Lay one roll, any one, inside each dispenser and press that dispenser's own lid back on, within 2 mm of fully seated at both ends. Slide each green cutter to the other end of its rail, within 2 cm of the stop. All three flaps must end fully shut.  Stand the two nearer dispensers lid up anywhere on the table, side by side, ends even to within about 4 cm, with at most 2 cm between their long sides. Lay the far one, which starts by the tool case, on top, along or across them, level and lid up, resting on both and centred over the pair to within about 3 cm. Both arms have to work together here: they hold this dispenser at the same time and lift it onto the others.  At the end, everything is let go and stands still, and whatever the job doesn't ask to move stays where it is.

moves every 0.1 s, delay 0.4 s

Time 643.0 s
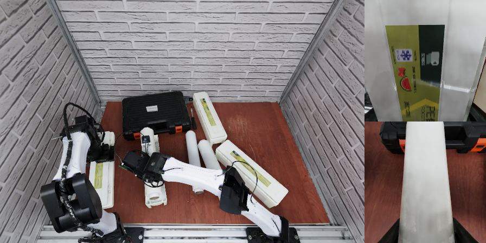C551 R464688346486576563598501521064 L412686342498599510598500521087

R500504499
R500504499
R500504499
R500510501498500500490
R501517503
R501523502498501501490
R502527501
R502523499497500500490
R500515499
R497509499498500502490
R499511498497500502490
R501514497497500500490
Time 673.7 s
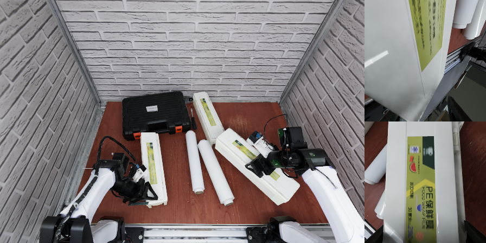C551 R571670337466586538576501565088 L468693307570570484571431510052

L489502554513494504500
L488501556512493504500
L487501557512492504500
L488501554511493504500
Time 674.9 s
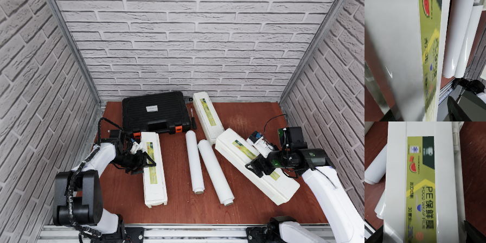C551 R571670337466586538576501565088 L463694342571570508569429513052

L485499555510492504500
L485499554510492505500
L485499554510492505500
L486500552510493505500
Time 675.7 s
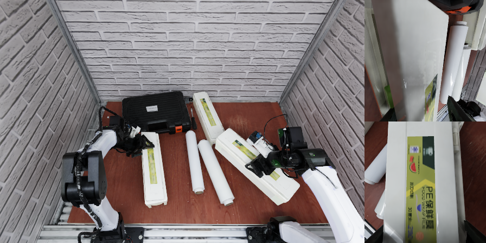C551 R571670337466586538576501565088 L459695366568570522568429517052

L490499523507497504500
L491500518506498504500
L491500517506498504500
L488496514505498504500
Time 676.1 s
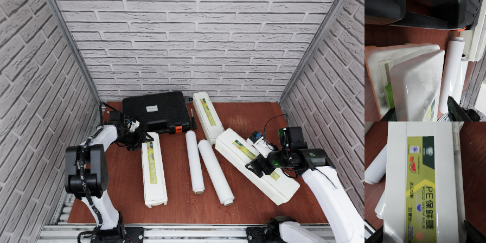C551 R571670337466586538576501565088 L458695373567570525568429518052

L485491511505499504500
L482486506505499503500
L482482501504500503500
L486482500504500502500
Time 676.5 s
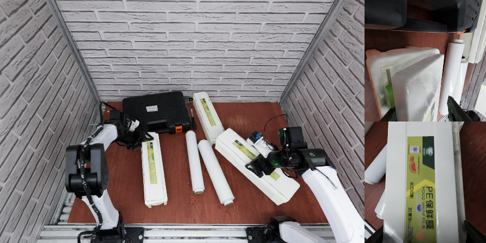C551 R571670336466586538576501565088 L458695373566570526568429518052

L490479501506501502500
L494482502506501502500
L497484503506502502500
L498487505506502502500
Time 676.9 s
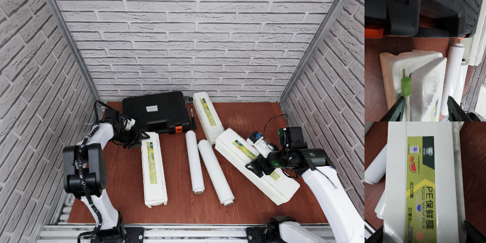C551 R571670336466586538576501565088 L452693374565571527569430520052

L498488505506501502500
L498488506506501502500
L498488506506501502500
L498489505505501501500
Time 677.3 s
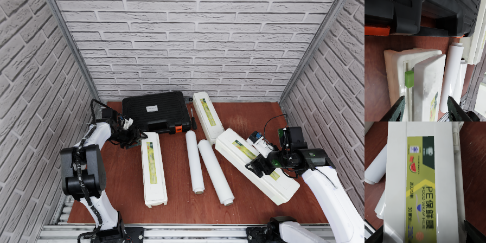C551 R571670336466586538576501565088 L451691373564571528569430519052

L498493504504501501500
L499497502
hold
hold
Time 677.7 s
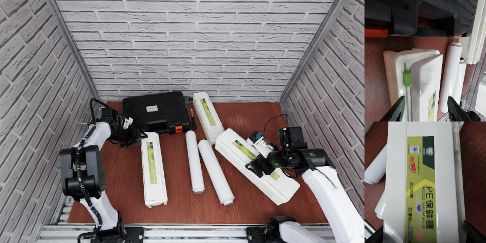C551 R571670336466586538576501565088 L451689374564571529570430517052

hold
L498497497497500503500
L496492493495501507500
L500487492493501513500
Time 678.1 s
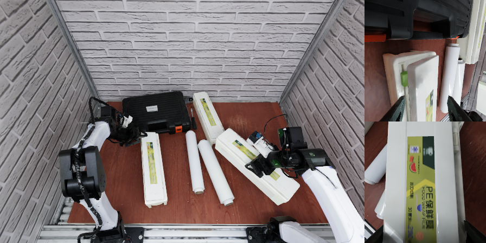C551 R571670336466586538576501565088 L451688374564571530570430515052

L505486490492501517500
L517493489492500520500
L526500489493499520500
L523511489493498518500
L516517493494497515500
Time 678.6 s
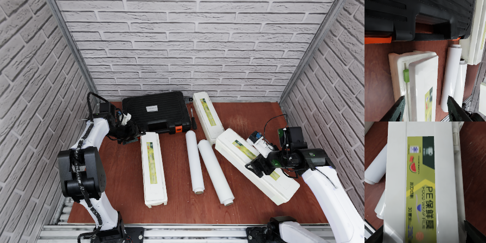C551 R571670336466586538576501565088 L450683374556577529577438516052

L505524495496496512500
L500529497497496510500
L498531495496496507500
L499529494496497506500
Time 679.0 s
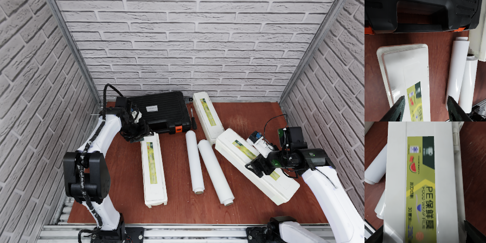C551 R571670336466586538576501565088 L460683371543587523587453514052

L497531488492497506500
L494538481487497507500
L494534482487498506500
L497528485489498504500
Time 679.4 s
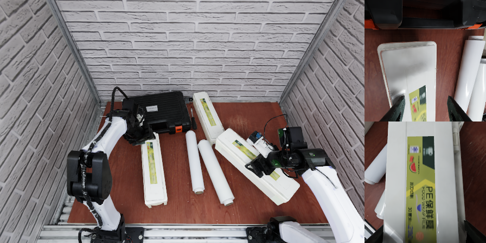C551 R571670336466586538576501565088 L460688371536591523590460517052

L497515486492498505500
L497505484493498507500
L497490479495498512500
L497475473497498517500
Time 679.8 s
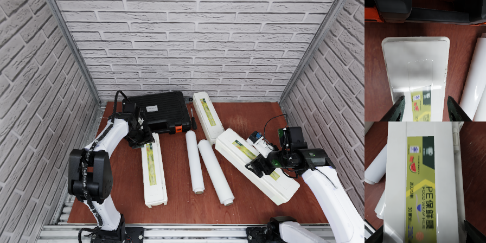C551 R571670336466586538576501565088 L458692369532593519592465519052

L502478467497498518500
L504489464496498518500
L502505463493496517500
L498515470492495514500
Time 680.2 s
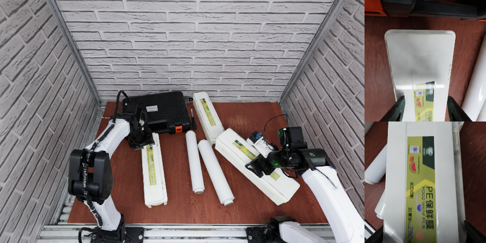C551 R571670336466586538576501565088 L458690365524596517594473520052

L496517472492495512500
L496514476493496510500
L498511477494497509500
L499510479495498508500
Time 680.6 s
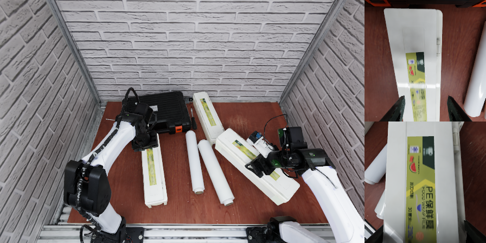C551 R571670336466586538576501565088 L463684356512598517597485518052

L498511481495497507500
L497511483495497507500
L497511484496498506540
L498510484496499506540
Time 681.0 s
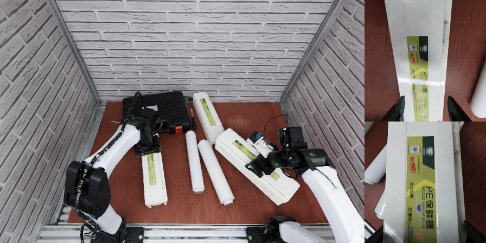C551 R571670336466586538576501565088 L464686352505599514598492519052

L499510483496499506526
L498509486496499505506
L496509488496498505500
L494509490496498504500
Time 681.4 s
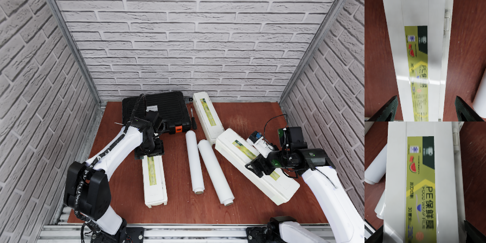C551 R571670336466586538576501565088 L464687349503599513598495519091

L494509491496498504500
L495508491496498504500
L495508491496498504500
L495507492497498504500
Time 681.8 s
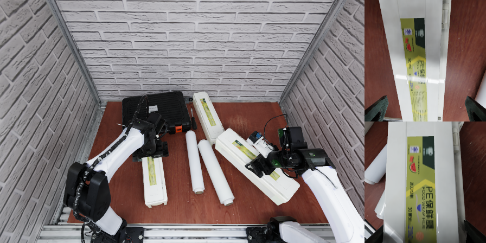C551 R571670336466586538576501565088 L465687348502599512598496518097

L497506494498499503500
L498504497
hold
hold
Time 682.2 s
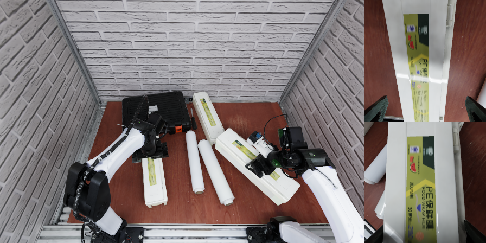C551 R571670336466586538576501565088 L464688346499599510598498520097

hold
hold
L502507502
L502514503501500499500
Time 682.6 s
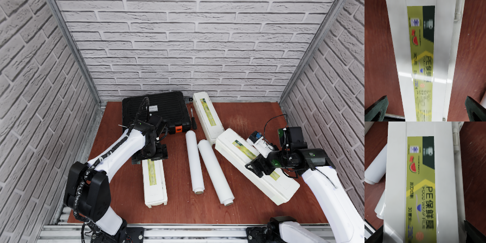C551 R571670336466586538576501565088 L464689346498600510598500520097

L503522504
L503526505
L504526507
L504526507
L504523507
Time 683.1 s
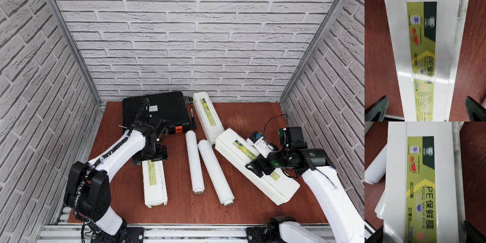C551 R571670336466586538576501565088 L463692345497600508598501520097

L504518507501500499500
L504511507
L503507506
L502504504
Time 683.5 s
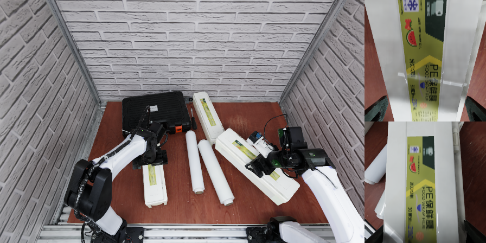C551 R571670336466586538576501565088 L463700344497600508598501520097

L502504503
L502503502
L502504502
L501503501500500500479
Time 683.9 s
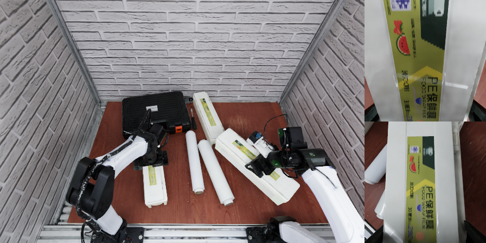C551 R571670336466586538576501565088 L464702345498600509598500520097

L500503500499500500479
L500494499499501500489
L500486499499501500489
L492482500500500500489
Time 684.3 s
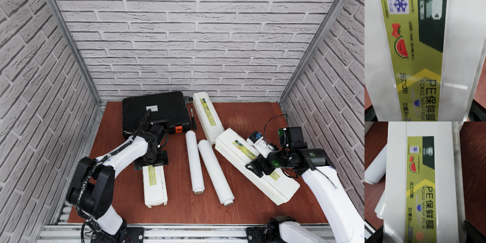C551 R571670336466586538576501565088 L464702345498600510598500520088

L483478501
L472478500
L463479500501498499490
L467479499
L476480497503500499490
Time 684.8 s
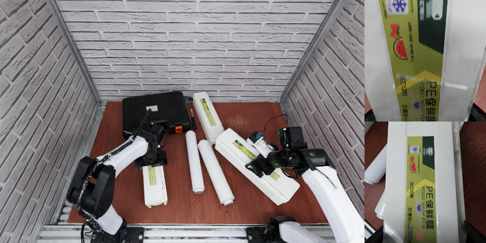C551 R571670336466586538576501565088 L463702345497600509598501520088

L490481498503502499490
L497481500504502498490
L500481501504502498490
L500481502505502498490
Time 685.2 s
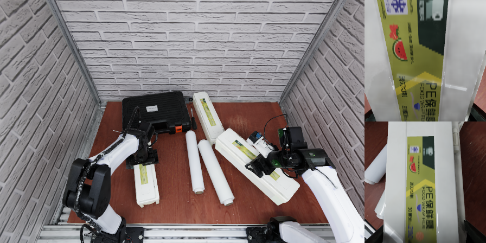C551 R571670336466586538576501565088 L452701345496600506597502525088

R500500501500501500490 L500485502505502498490
R501499502500502500490 L500490503505502498490
R493499506500506500490 L500495504505501498490
R484499511500509500490 L501499506505500498490
R473499517501512500490 L501500506505500498490
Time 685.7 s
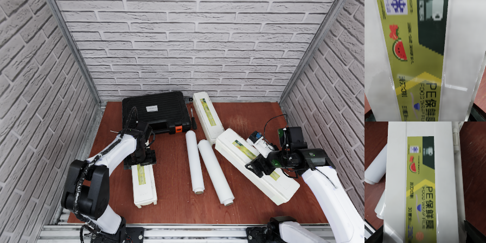C551 R571670336466586538576501565088 L452701345496600506597502524088

R469498523502516500490 L500501504504500498490
R468495526504519500490 L500502503503500499490
R468492529506520501490 L500501503
R468487532507521501490 L500501503
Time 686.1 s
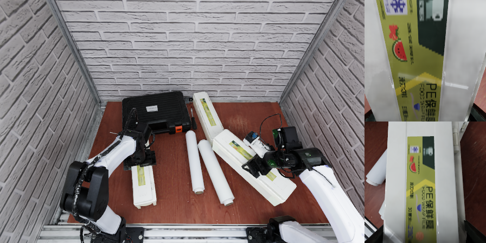C551 R565671336466587536576503564088 L452702345497600507597502523088

R466485534508520502490 L500501503
R476484530509517502490 L500501503
R476486528508517502490 L500501503
R473486527508517501490 L499501502
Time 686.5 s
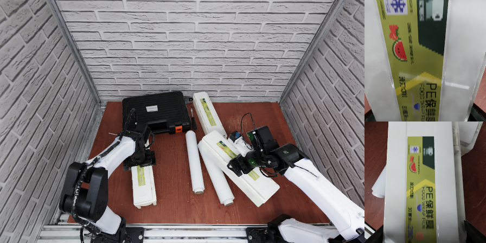C551 R552674339471589535582504557088 L451702345497600508597501523088

R463486528507516501490
R473487525508513502490
R474487525508514502490 L500501501
R473486525507515501490
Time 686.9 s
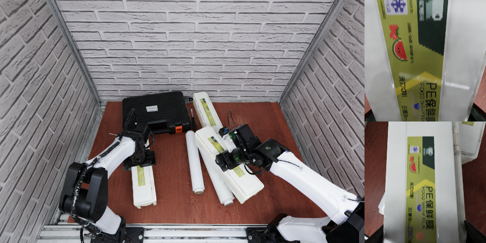C551 R541674343476589539588503548088 L451702345498600508597500523088

R463487527507516501490 L500501500
R474489521506513501490
R478492519506514500490 L499496498499500500514
R476491519506514499490 L499491497498500501511
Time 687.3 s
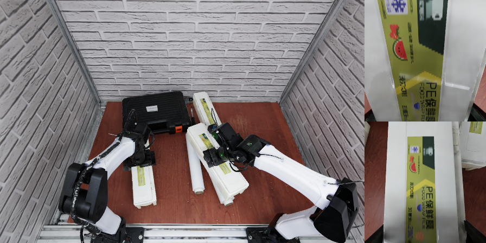C551 R530675347479589541591503541088 L451702345498600509597500523088

R465491522506514499490 L499486495497500501508
R475492517506511499490 L499486495497500501500
R478495514505511499490 L498475496
R478496512505511498490 L498465497498501500500
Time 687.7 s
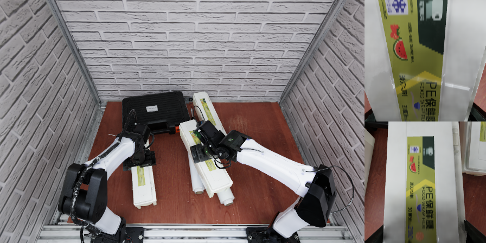C551 R518675350482588543594503534088 L451702345498599510597500523096

R467496514506511498490 L497456497
R475497511506509498490 L498464496
R478500507505508498490 L485476490497502500500
R478500505505507498490 L473487486496502500500
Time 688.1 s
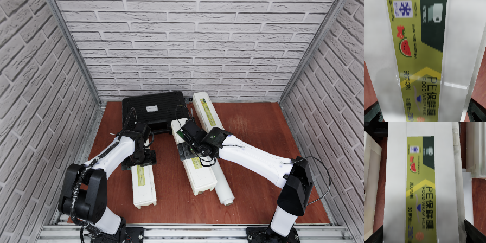C551 R507676353484588544596503528088 L451698345497600509597501523097

R469500505506506498490 L465489486497502500500
R477500505506505498490 L475492486497503499500
R479505503506505498490 L478495484496504499500
R480508505506505498490 L475498484496503499500
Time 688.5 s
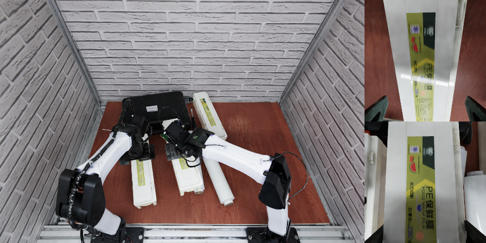C551 R495678353485589544597504525088 L448690346497599512597500523097

R485503509507505499490 L481498486496502498500
R490511509507505500490 L487498487496502498500
R498515511507505500490 L494497490496503498500
R500513513508505500490 L497498490496502497500
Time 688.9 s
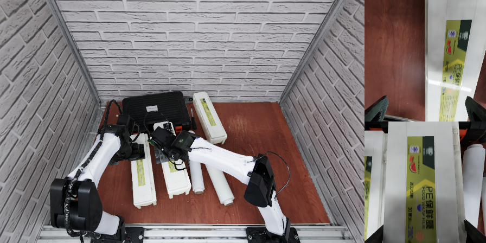C551 R485682351485589544597504525088 L438688345496599513597501524097

R501513513508504499490 L499498490497501497500
R501510513508504500490 L502498491497501497500
R501510512508504500490 L504498491497501497500
R502509511507504499490 L503497493497501498500
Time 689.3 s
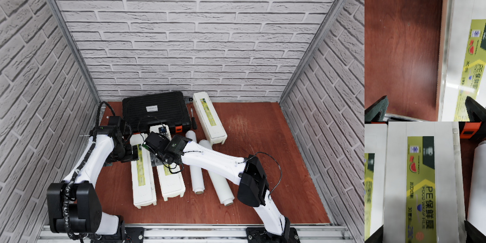C551 R481688349485589544597504525088 L433688344495599512597502524097

R502505512507504499490 L503497493497501498500
R502504512507504499490 L503497494497501498500
R503507510507504498490 L502497496
R505509510506504497490 L501497499
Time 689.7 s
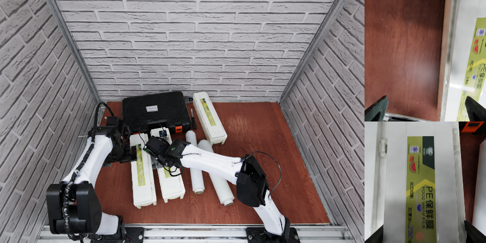C551 R481693350485589544597504525088 L432688343496599511597501524097

R506509509506504497490 L500497501
R505506510506504498490 L500496503
R505504510506504498490 L499497503
R504500510506504498490 L499498503
